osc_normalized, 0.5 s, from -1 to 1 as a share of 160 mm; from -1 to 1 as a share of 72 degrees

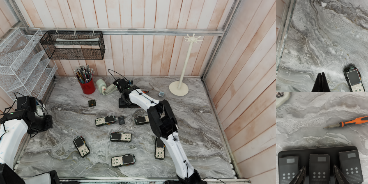R 500 -31 36, 50 -3 -87, -6 -100 0, 49. L 262 384 140, 35 11 -93, 29 -96 0, 0. Camera -120 -73 870, 64 -1 -77, -1 -100 0

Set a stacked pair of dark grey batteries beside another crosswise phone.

[-0.002, 0.000, -0.010, -0.004, 0.004, -0.001, 0.39, 0.000, 0.000, 0.000, 0.000, 0.000, 0.000, 1.00]
